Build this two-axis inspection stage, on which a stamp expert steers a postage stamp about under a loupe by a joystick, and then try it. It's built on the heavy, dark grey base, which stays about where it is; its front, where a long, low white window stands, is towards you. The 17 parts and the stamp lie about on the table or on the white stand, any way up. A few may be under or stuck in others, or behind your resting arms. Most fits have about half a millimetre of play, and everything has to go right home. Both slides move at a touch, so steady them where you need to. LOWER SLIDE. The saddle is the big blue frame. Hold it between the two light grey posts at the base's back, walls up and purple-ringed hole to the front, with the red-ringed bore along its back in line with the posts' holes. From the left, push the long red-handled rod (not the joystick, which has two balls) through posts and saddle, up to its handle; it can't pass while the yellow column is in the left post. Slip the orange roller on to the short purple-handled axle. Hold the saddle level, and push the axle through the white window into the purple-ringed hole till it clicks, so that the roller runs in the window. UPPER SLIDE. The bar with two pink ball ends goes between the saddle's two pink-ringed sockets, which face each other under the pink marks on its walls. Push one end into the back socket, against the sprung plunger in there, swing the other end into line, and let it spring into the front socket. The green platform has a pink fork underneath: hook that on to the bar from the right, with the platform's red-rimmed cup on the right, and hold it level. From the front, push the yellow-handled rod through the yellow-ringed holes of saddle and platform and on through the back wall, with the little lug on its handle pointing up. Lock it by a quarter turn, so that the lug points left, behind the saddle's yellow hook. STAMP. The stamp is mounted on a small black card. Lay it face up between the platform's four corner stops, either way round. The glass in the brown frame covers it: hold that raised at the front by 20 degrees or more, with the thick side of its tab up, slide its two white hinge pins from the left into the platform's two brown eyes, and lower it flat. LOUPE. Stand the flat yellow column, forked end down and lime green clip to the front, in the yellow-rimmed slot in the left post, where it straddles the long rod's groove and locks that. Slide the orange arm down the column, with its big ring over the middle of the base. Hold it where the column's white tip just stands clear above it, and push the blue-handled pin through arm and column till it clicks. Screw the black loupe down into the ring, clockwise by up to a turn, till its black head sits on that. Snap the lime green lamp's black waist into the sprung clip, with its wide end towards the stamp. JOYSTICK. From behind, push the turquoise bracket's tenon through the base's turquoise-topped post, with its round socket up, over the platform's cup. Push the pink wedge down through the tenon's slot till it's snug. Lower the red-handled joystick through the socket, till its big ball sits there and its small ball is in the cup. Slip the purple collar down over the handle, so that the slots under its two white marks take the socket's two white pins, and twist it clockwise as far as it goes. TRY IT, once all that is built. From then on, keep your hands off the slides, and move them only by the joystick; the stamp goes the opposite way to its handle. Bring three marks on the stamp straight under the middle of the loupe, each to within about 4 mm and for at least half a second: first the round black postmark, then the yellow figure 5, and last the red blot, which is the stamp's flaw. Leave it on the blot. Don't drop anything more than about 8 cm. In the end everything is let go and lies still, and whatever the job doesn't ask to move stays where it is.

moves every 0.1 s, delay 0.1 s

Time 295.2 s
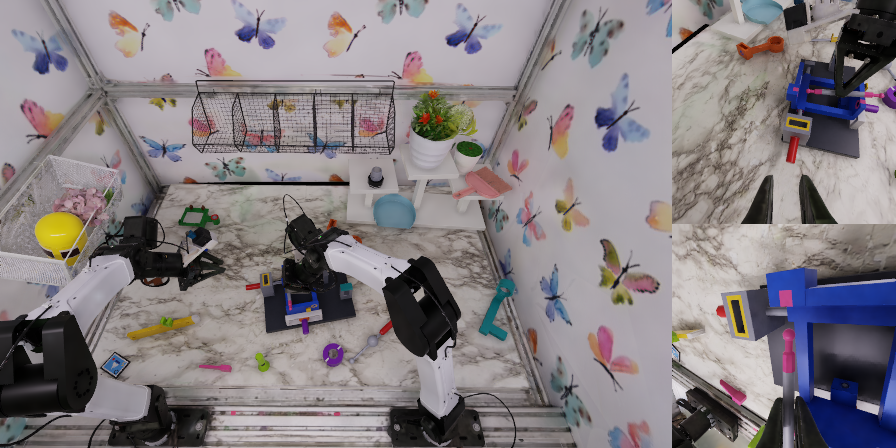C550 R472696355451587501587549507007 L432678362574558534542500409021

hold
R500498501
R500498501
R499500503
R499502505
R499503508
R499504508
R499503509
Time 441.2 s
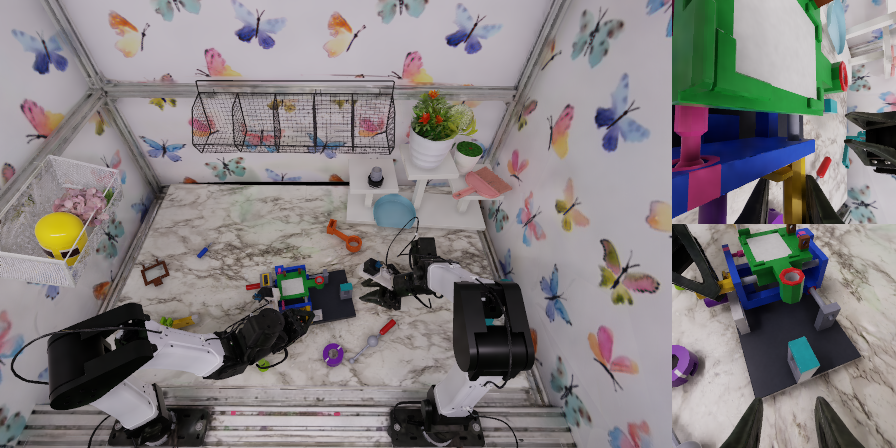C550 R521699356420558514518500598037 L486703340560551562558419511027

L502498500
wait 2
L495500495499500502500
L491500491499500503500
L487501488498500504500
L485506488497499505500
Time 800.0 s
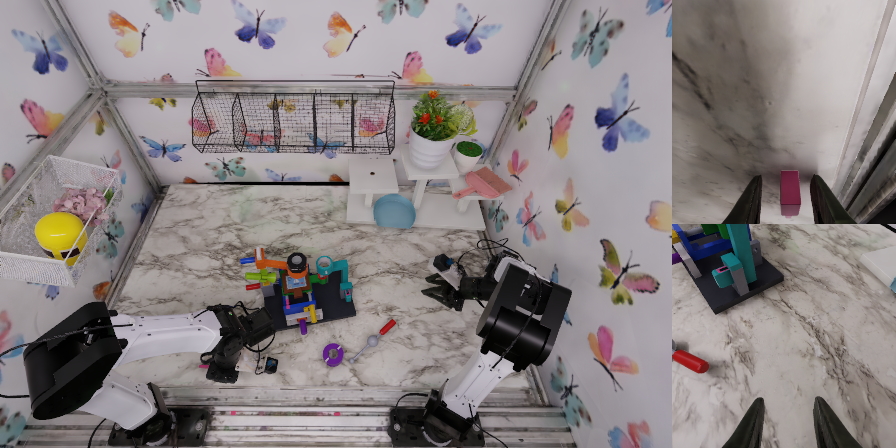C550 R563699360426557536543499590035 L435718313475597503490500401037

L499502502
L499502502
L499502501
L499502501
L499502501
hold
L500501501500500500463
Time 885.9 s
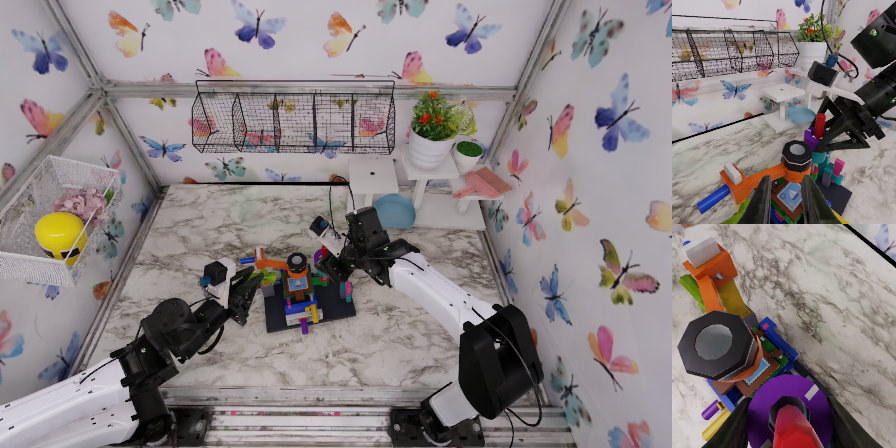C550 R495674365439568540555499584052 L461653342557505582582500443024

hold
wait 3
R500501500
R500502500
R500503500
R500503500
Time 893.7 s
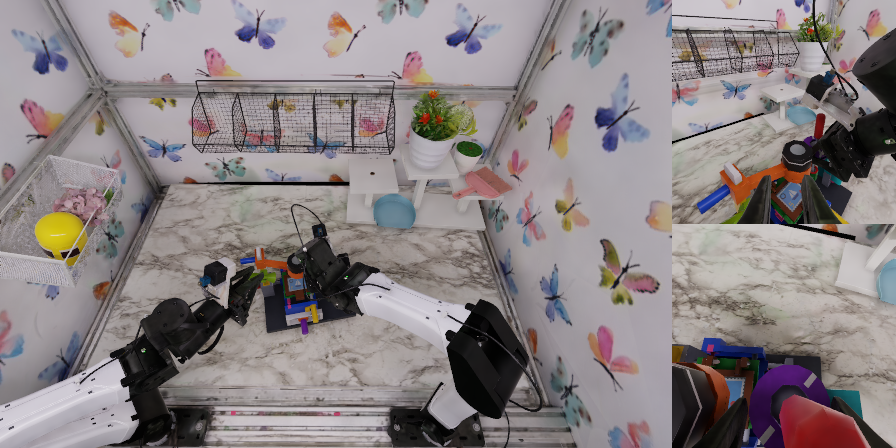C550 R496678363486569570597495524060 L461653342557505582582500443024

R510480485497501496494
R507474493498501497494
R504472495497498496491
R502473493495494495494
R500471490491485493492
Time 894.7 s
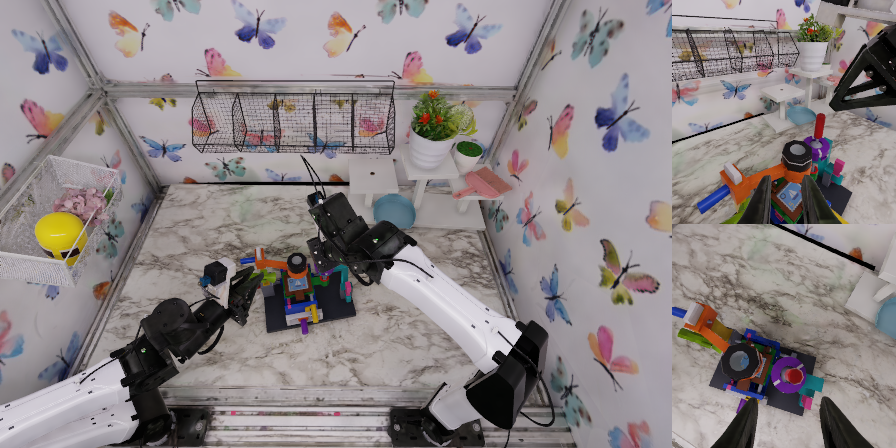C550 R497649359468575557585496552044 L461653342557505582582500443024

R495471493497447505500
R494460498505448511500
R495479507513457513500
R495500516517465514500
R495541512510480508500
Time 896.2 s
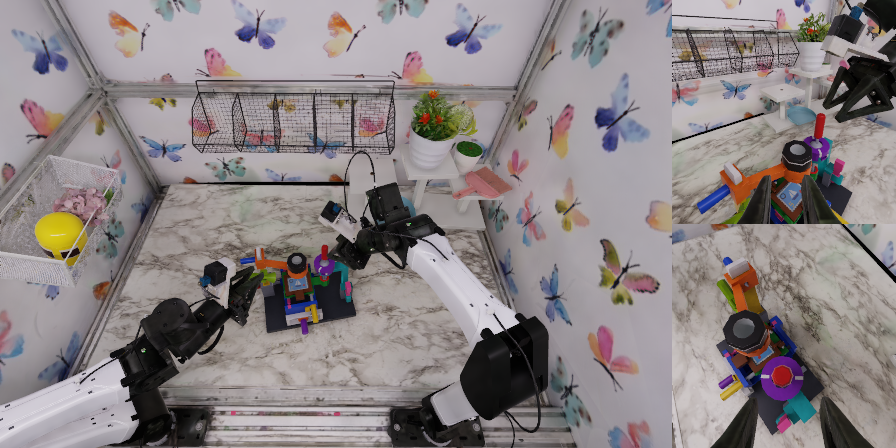C550 R501660363435569531543500590044 L461653342557505582582500443024

R498500497
R499501498
hold
R501502500
R501502500
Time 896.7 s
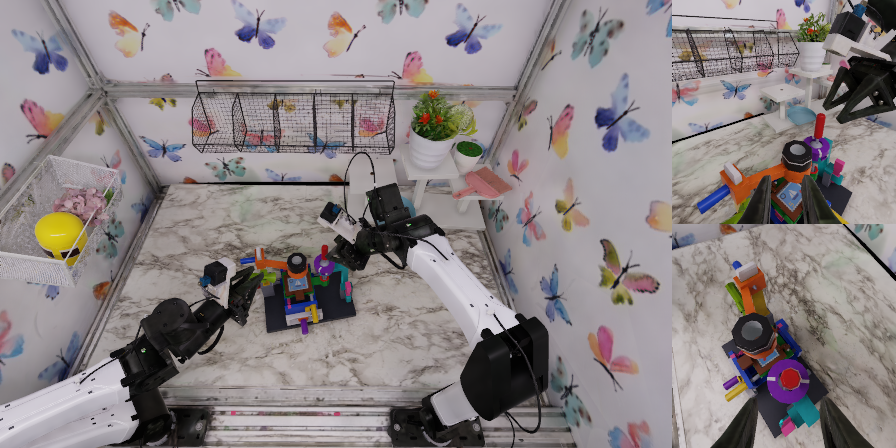C550 R501659362433568529541501591044 L461653342557505582582500443024

R502502500
R502502500
R502502500
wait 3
R498502501
R496504502
R496504503
R496504503
R497503504
R497503504
R497503504
R497503504
R497503503
R498503503
R498503502
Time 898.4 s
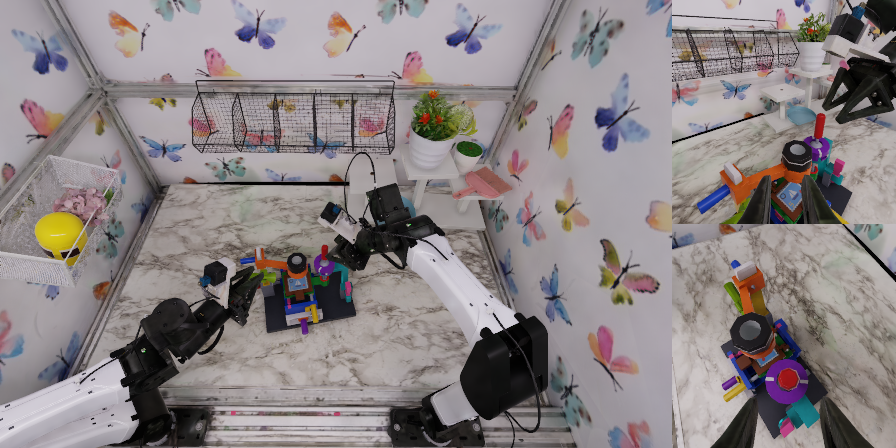C550 R501660362433568530541501591044 L461653342557505582582500443024

R499502501
hold
hold
R494501504501501500500
R490502508502501501500
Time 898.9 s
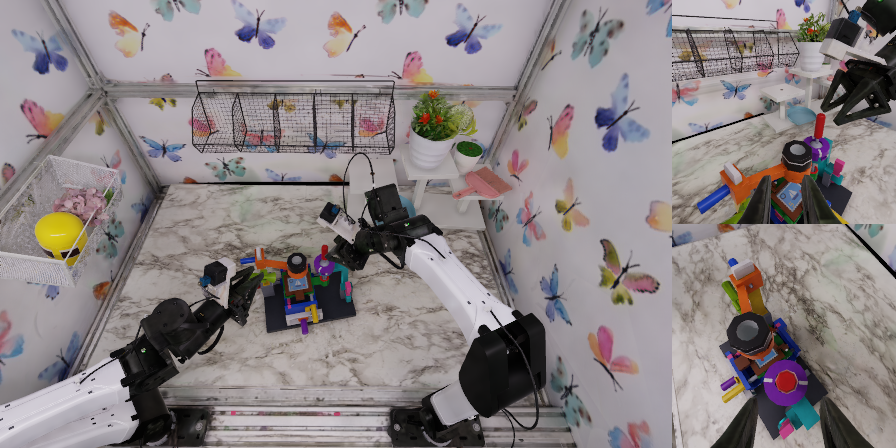C550 R500661363433568530541501591044 L461653342557505582582500443024

R488503511503501502500
R491502510503501502500
R495503506502501501500
R496505502500500500500
R497508500
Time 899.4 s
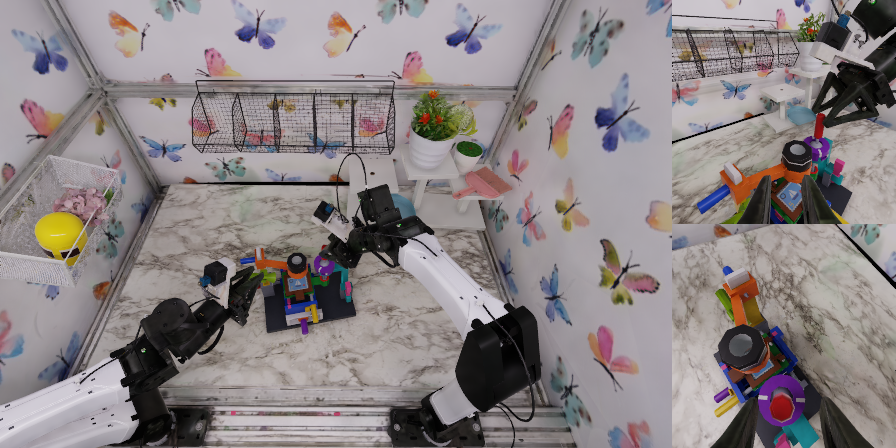C550 R497662365432567532542499591044 L461653342557505582582500443024

R497510499498500499500
R497511498497500498500
R497509499497500498500
R499507499
R500503500
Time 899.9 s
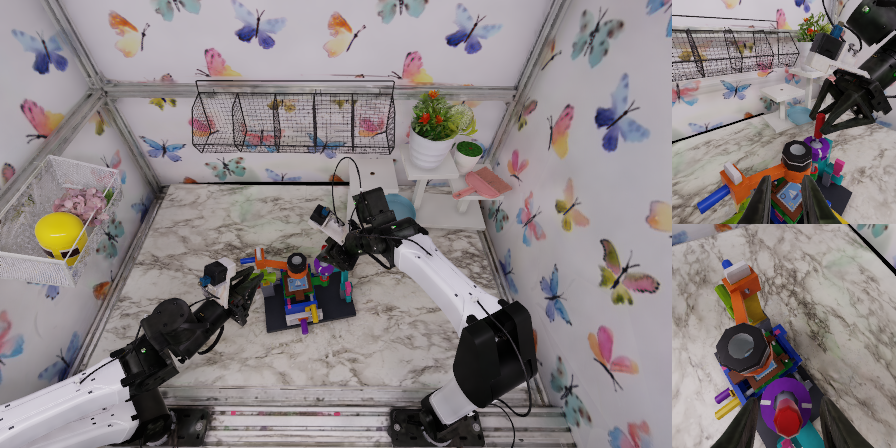C550 R495665365433568530541501591044 L461653342557505582582500443024

hold
hold
R501501499500500500495
R501500499500500500495
R501500499500500500495
R501501499500500500495
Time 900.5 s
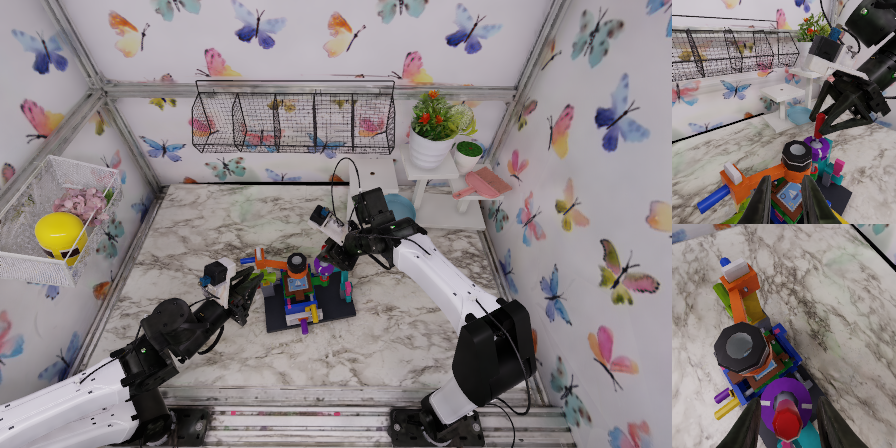C550 R495665365434569530542501591040 L461653342557505582582500443024

R501500499500500500495
R501500499500500500495
R500500499500500500495
R500500499500500500495
R500499500500500500495
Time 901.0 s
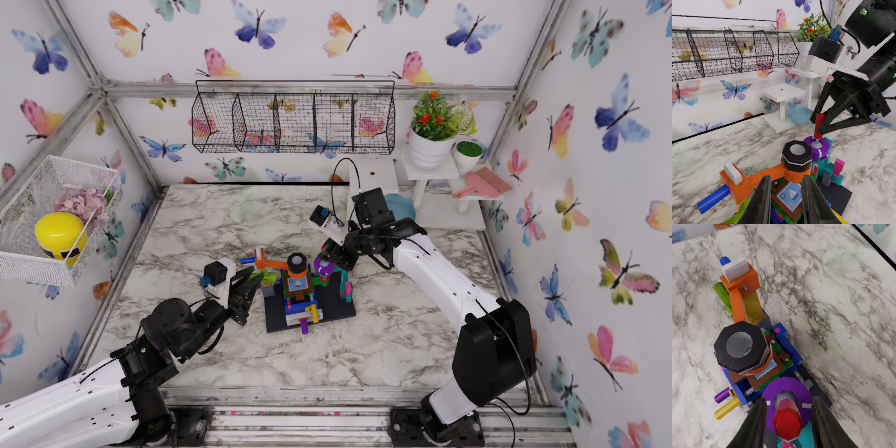C550 R495666365434569530542501591031 L461653342557505582582500443024

R500499500500500500495
R500499500500500500495
R500499500500500500495
R500499500500500500495
R500499500500500500495
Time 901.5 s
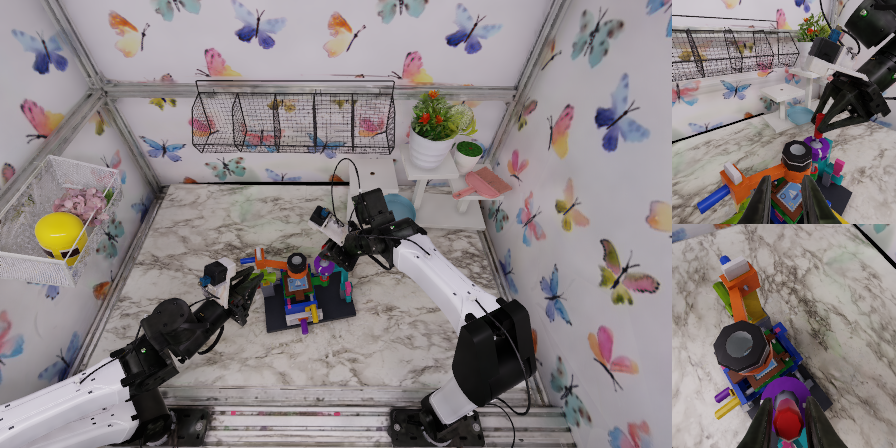C550 R495666365434569529542501591022 L461653342557505582582500443024

R500499500500500500495
R500499500500500500495
R500499500500500500495
R500499500500500500495
R501499500500500500495
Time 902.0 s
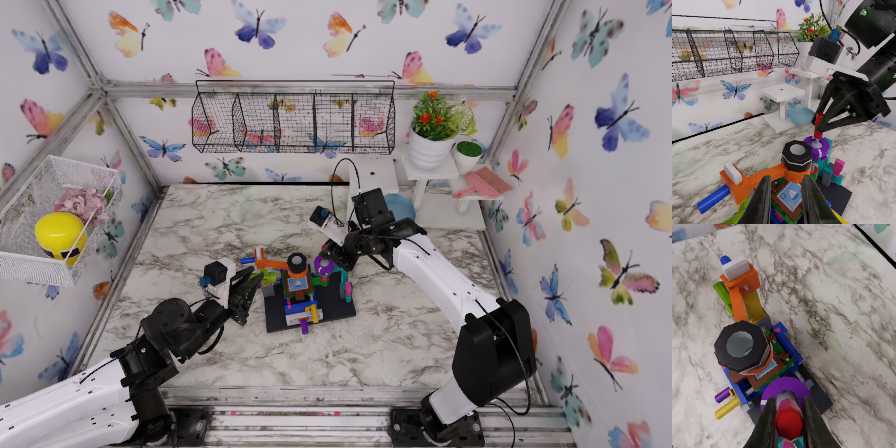C550 R495666365434569529541501591017 L461653342557505582582500443024

R500499500500500500508
hold
hold
hold
R505506497496501491500
R509513494492503481500
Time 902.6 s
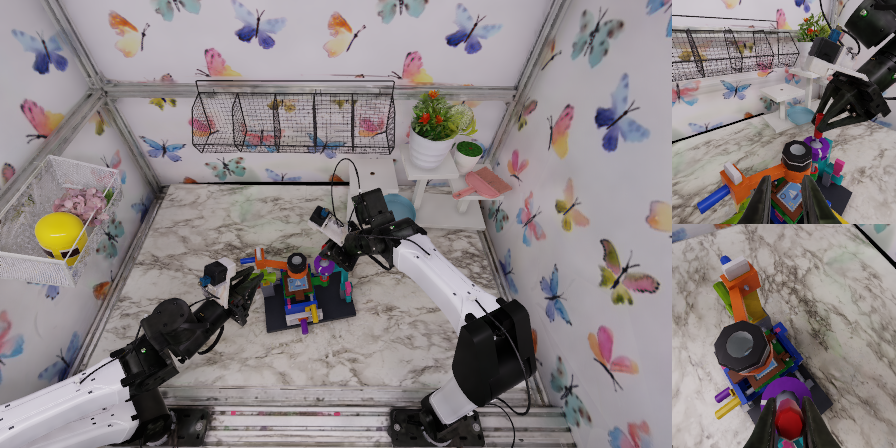C550 R495666365434569529542501591017 L461653342557505582582500443024

R507513495492503477500
R505513496492502477500
R504513497493501478500
R503512497493500479500
R494507502495499484500
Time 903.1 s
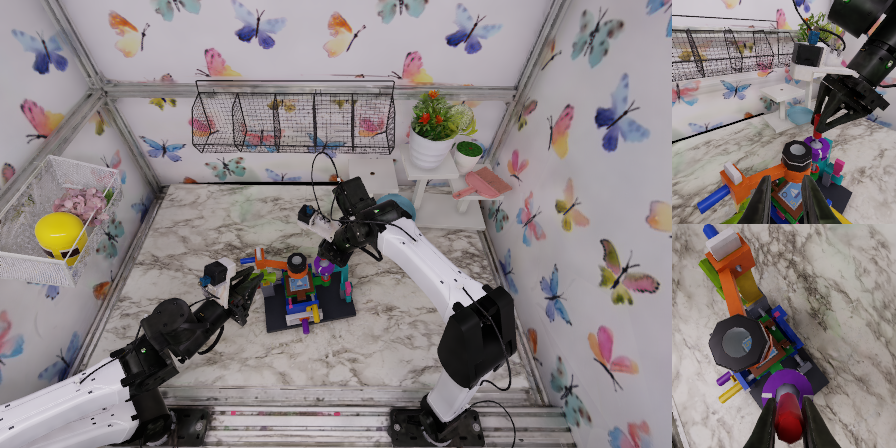C550 R494666364449582525543499590017 L461653342557505582582500443024

R486502506498497489500
R488502505499497494500
R490502504501498498500
R492502504
R492502504
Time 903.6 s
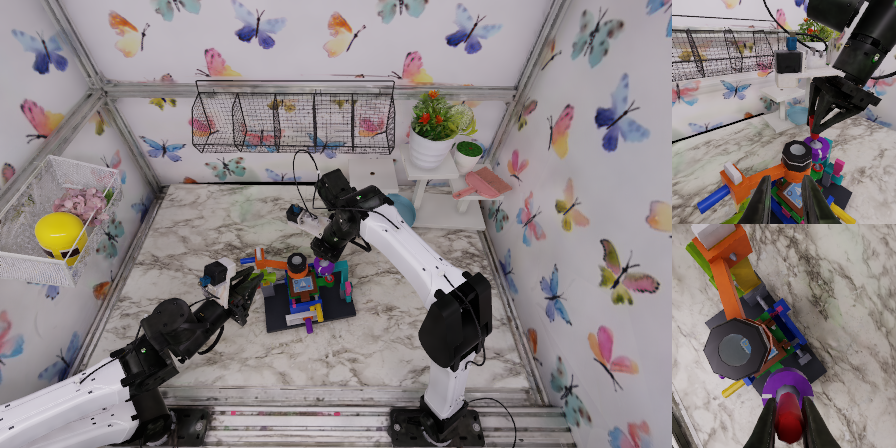C550 R492666365462590521542497591017 L461653342557505582582500443024

R492502504
R492502504
R493501504
R493501504
R493501504
R494500504
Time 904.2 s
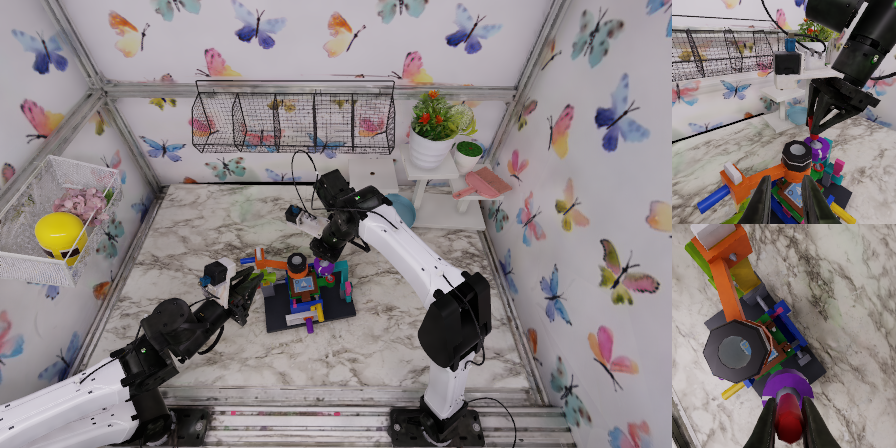C550 R492666365462590521542496591017 L461653342557505582582500443024

R496500503
R497500502
R498499502
hold
hold
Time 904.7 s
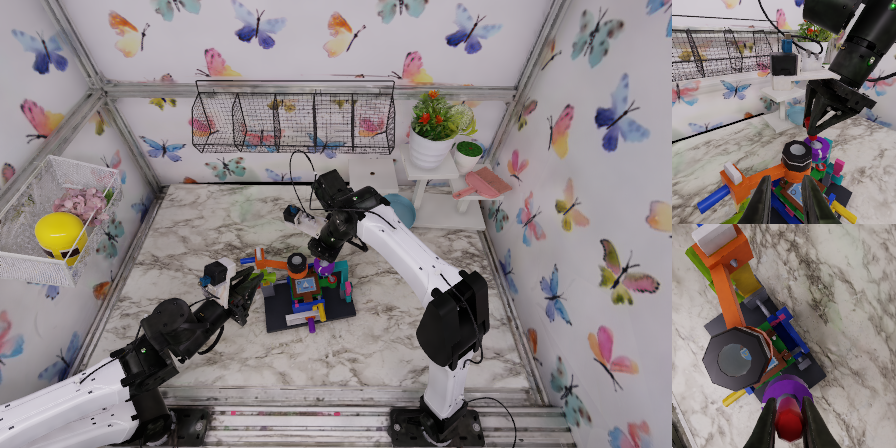C550 R491667366461590521541496591017 L461653342557505582582500443024

hold
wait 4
R500500501499500499500
R498500502498500498500
R498500502
hold
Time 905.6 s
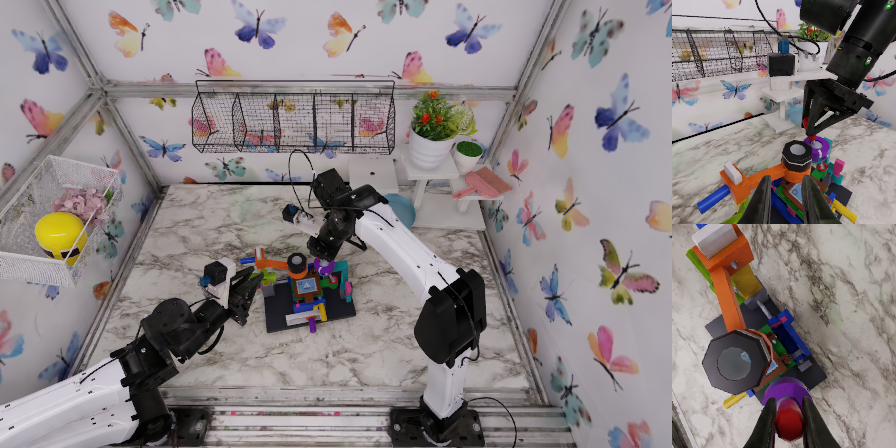C550 R490667366461590520540497591017 L461653342557505582582500443024

hold
hold
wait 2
R497495505509500502500
R494489510517500506500
R495489508520500507500
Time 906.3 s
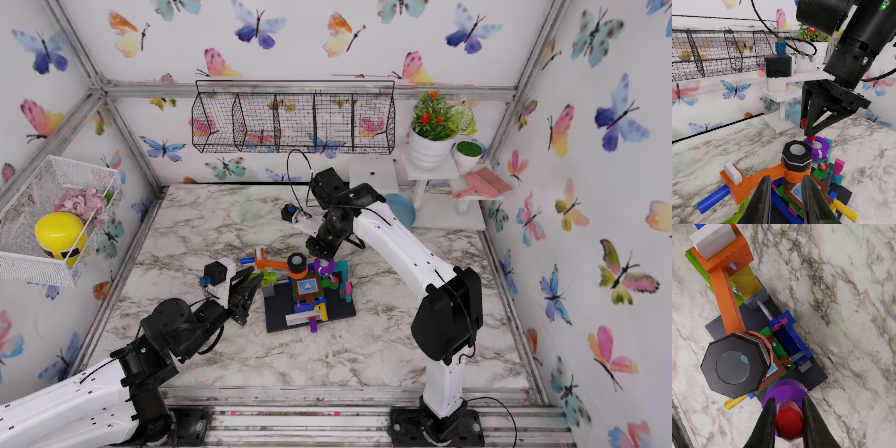C550 R489667367461590520540496592017 L461653342557505582582500443024

R500487505521500506500
R503486504521500505500
R503486502521500505500
R504486501522500504500
R505486500522500504500
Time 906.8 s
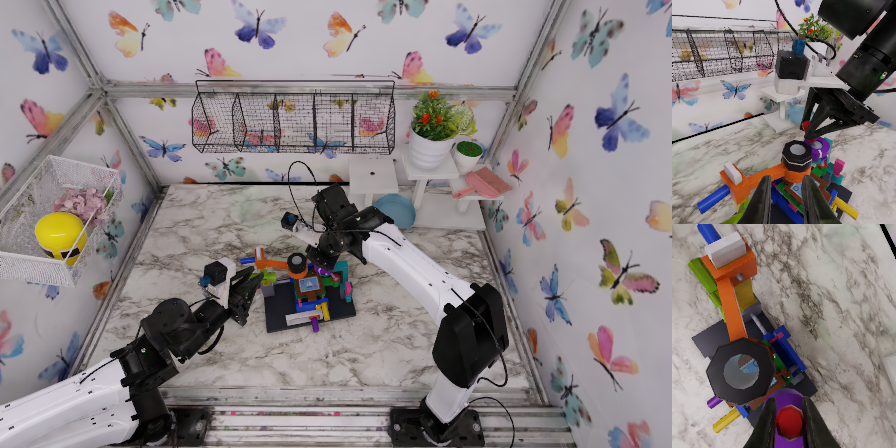C550 R488667365455582535539483590017 L461653342557505582582500443024

R508492494517499502500
R511498488513498499500
R510499490509499498500
R510499492506500498500
R510499494503500498500
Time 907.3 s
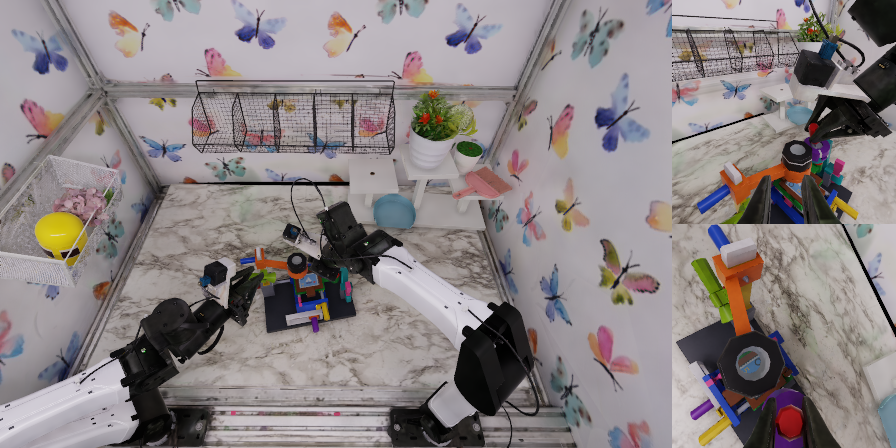C550 R489667363452575546538470587017 L461653342557505582582500443024

R510499494502500498500
R510499494502500497500
R510499494502501497500
R509499495
R508499496
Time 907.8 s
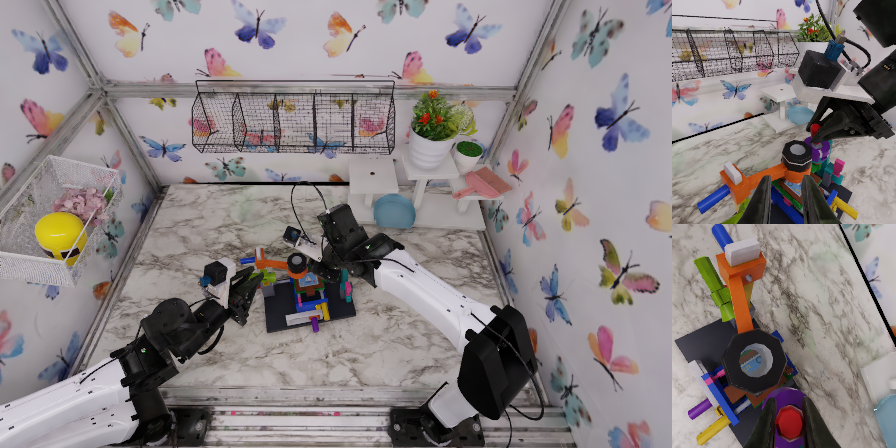C550 R489667362452574548537468587017 L461653342557505582582500443024

R506500498
R505500498
R504501498
R503501499
R502501499
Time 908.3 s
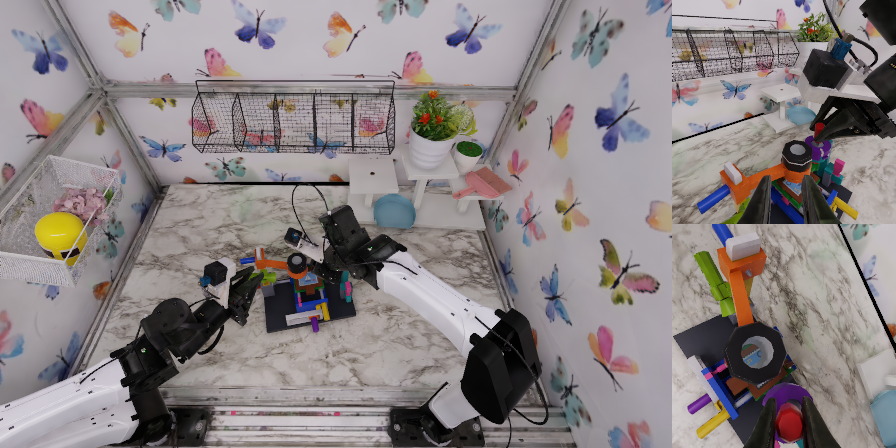C550 R491666361453574549537466587017 L461653342557505582582500443024

hold
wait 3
R497496500500497507500
R495491501501495514500
R497493500501496513500
R498495500500496511500
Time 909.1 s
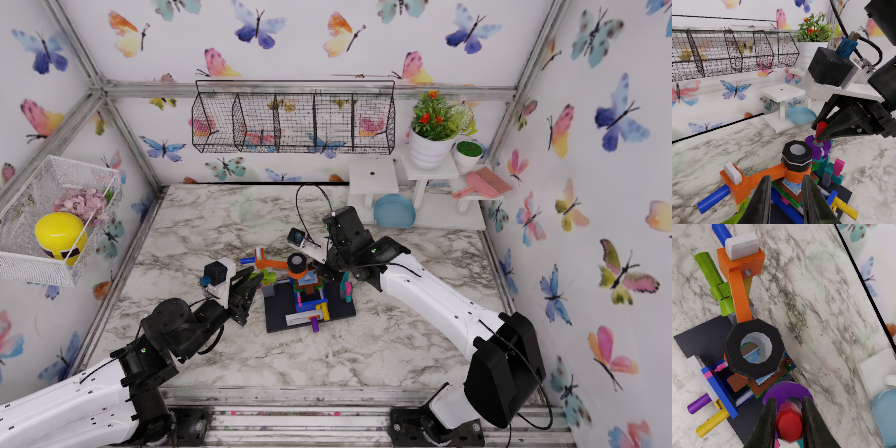C550 R491666361452573549538467586017 L461653342557505582582500443024

R497498500499497507500
R499499500498498506500
R501501500498499505500
R502502500498499504500
R501502500498499504500
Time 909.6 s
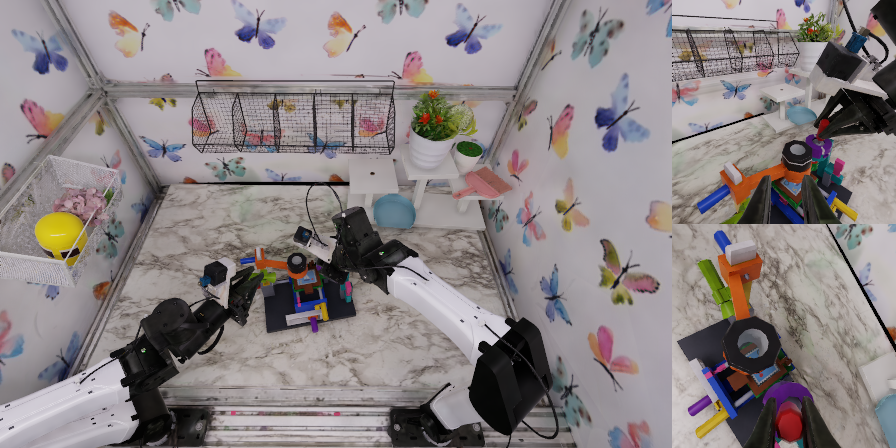C550 R493666361447569549539469587017 L461653342557505582582500443024

R500502500498500503500
R500502500498500502500
R500502500
R500502500
R500502500
R500502500
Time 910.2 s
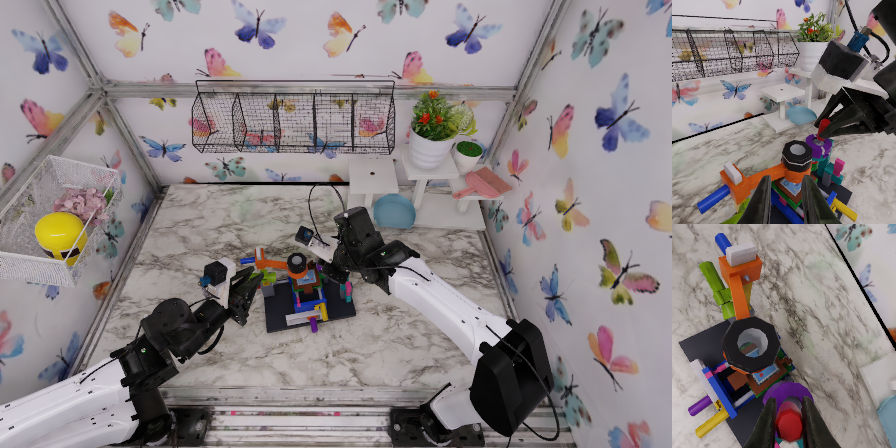C550 R493666361446569548540470587017 L461653342557505582582500443024

R500502500
R499502499
R499502499
R499502499
R499502499
R499502499
R500502499
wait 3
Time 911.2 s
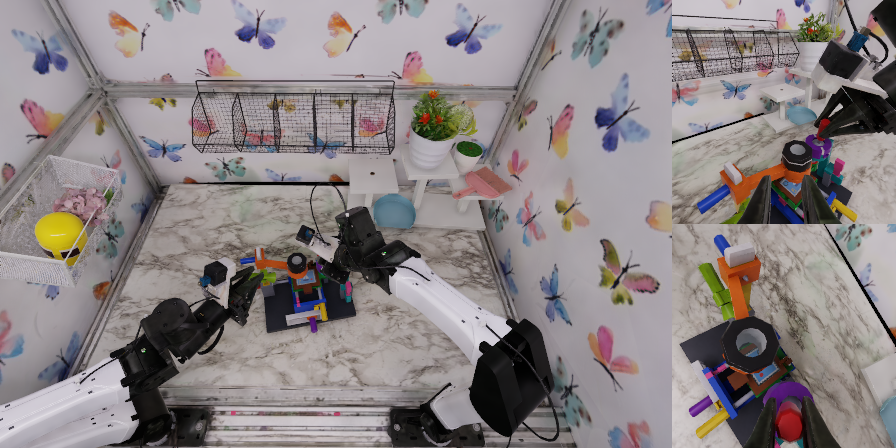C550 R493666361445568548540471587017 L461653342557505582582500443024

R498501497496497503500
R496501495492496506500
R498501497492497505500
R498501499493498504500
R499502502494499502500
R499502502494500501500
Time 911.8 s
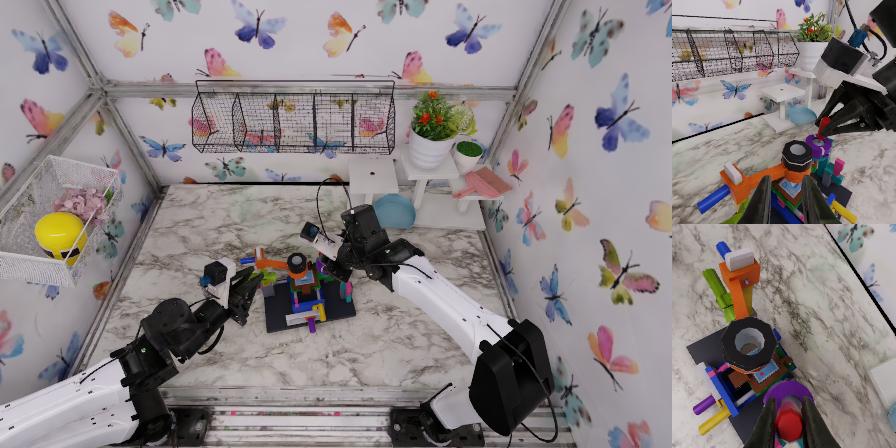C550 R494665362442567545541476588017 L461653342557505582582500443024

R498502502495500500500
R498502501496500500500
R498502501496499500500
R498502501497499499500
R498502501497499499500
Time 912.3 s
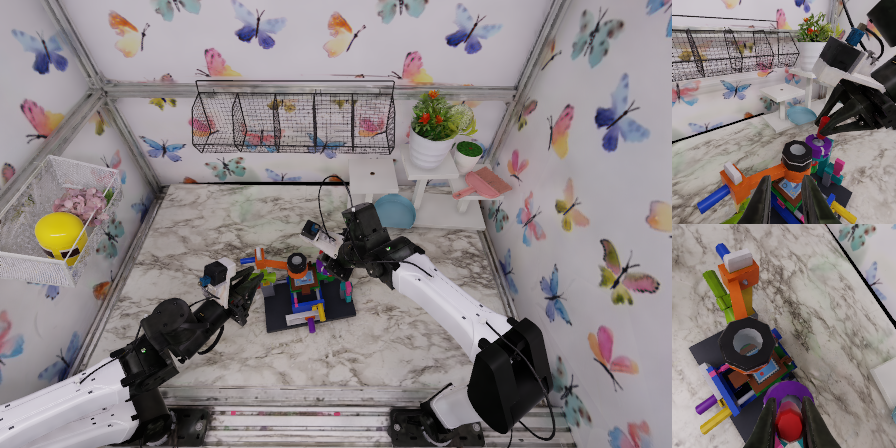C550 R494665362441568544542478588017 L461653342557505582582500443024

R498502500
R499502500
hold
hold
hold
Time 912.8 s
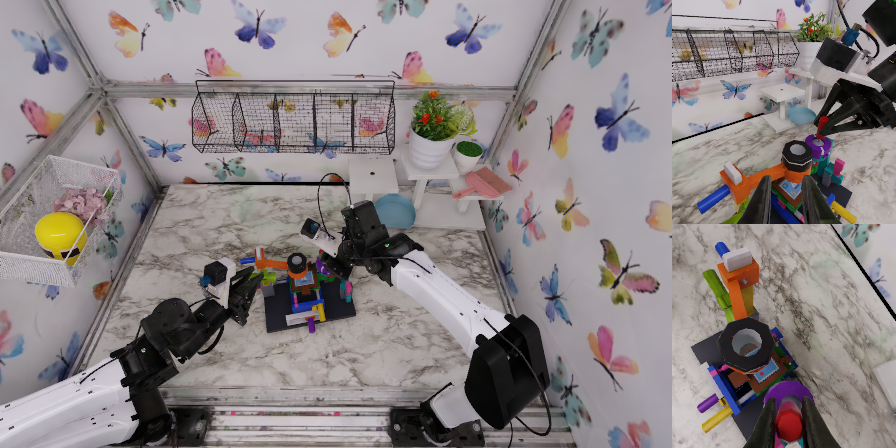C550 R494666363442569543541480589017 L461653342557505582582500443024

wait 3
R497502499499500497500
R495503499499500494500
R497503500499500495500
R499502499501501496500
R501501500502501497500
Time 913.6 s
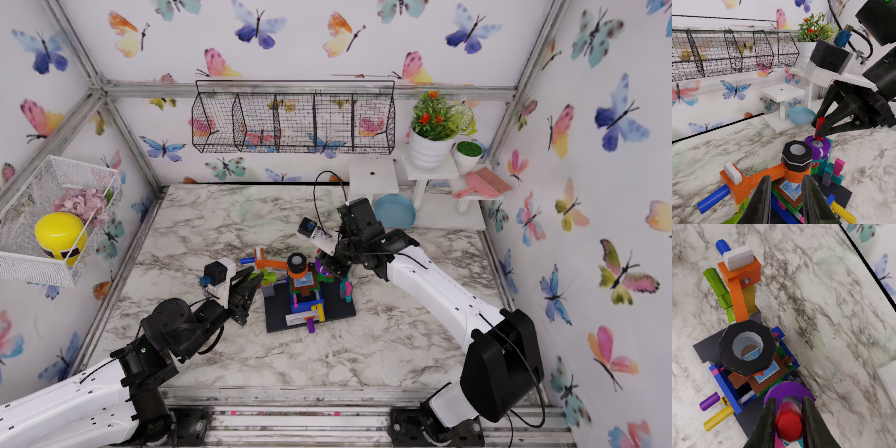C550 R493666363443571540540482590017 L461653342557505582582500443024

R501501500502501497500
R501501499502501497500
R501501500501501497500
R502501500
R503500501
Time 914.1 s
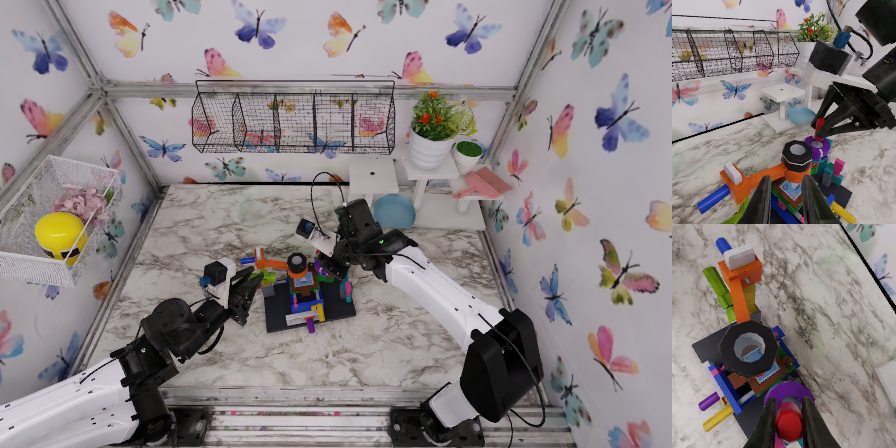C550 R492666363444572541540480589017 L461653342557505582582500443025

R503500501
R502500501
R502501501
hold
hold
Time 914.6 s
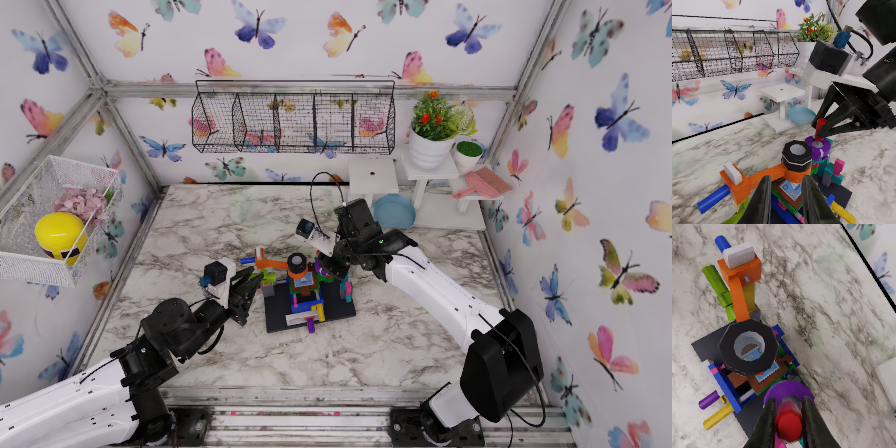C550 R493666362445572541540480589017 L461653342557505582582500443025

R500501500
R499501499
R499501499
R498501498
R498501498
R497502497
R498502498
R499502498
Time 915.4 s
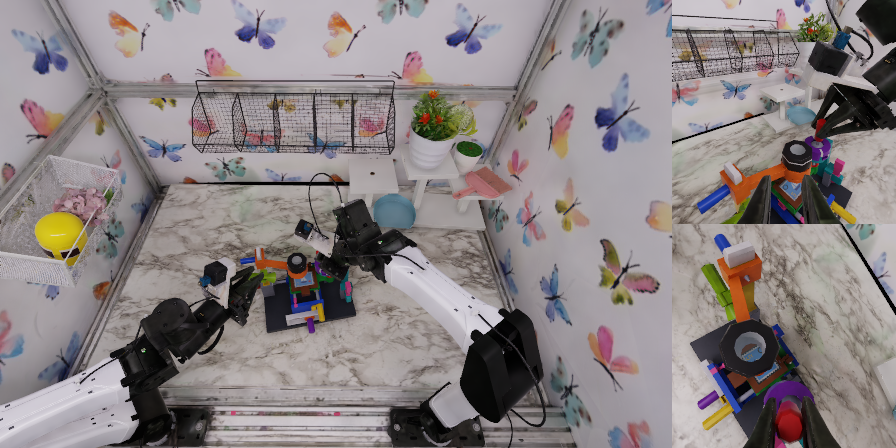C550 R492666362445573542540479589017 L461653342557505582582500443025

R499501498
R499501498
R499501498
R499501498
R499501498
R499501498
R499501498
R499501498
R499501498
R499501498
R499501498
R500501498
